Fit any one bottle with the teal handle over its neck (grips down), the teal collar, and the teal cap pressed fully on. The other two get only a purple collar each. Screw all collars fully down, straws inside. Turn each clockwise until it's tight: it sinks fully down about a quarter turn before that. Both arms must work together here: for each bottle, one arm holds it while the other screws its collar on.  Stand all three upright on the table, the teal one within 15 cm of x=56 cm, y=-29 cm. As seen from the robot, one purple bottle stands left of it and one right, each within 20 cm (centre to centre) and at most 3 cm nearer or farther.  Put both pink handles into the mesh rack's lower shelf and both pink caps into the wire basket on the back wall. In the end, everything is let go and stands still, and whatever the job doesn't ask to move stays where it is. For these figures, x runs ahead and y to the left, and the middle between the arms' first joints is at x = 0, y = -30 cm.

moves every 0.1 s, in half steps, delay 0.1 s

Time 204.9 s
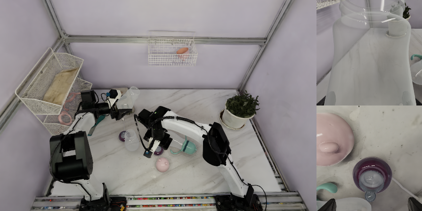C550 R508702355502600498412502547085 L468657389589519541539515409078

R498516502
R498530502
R496544504
R491544507
R489538509
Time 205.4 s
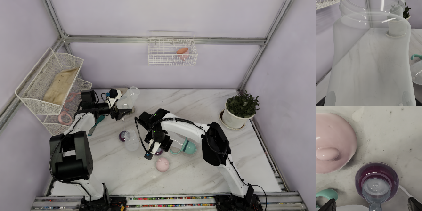C550 R509707354504600497412505547085 L468657389589519541539515409078

R487530511502500506500
R487522509502500506500
R489518509502500506500
R493518507
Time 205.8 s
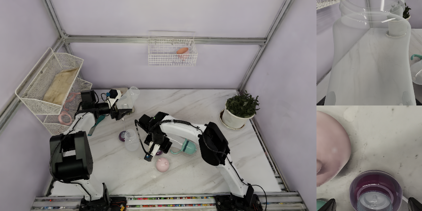C550 R508712354503600498412504547085 L468657389589519541539515409078

R493518507
R492514505
R492514505
R494514504
